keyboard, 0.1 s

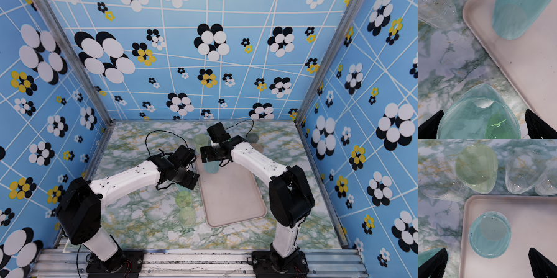R 15 733 512, -23 85 47, 96 12 26, 91. L -107 766 412, 17 92 35, 91 -1 -41, 91. Camera 876, -1 77 64, 100 1 0

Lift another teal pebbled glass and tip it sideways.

R> d2 r2 s4 k1 e1 j4
